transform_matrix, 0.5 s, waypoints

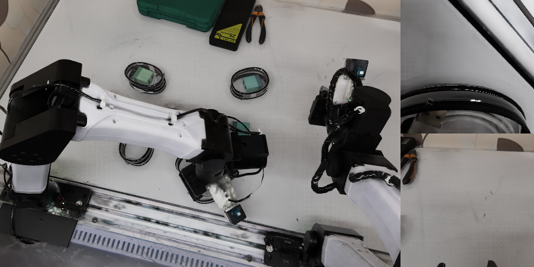R 340 -280 126, 91 6 -42, 7 -100 0, 28. L 110 -53 15, -1 1 -100, -69 72 1, 65. Camera -85 -81 698, 42 10 -90, 22 -98 0
right matrix: 0.418 0.065 0.906 0.340 0.030 -0.998 0.058 -0.280 0.908 0.003 -0.419 0.126; gripper: 0.028
left matrix: -0.724 -0.690 -0.007 0.110 -0.690 0.724 0.013 -0.053 -0.003 0.014 -1.000 0.015; gripper: 0.065

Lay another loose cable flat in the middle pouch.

right matrix: 0.421 0.062 0.905 0.340 0.024 -0.998 0.057 -0.280 0.907 -0.002 -0.422 0.126
left matrix: -0.731 -0.682 -0.004 0.121 -0.682 0.731 0.015 -0.050 -0.007 0.014 -1.000 0.110; gripper: 0.064
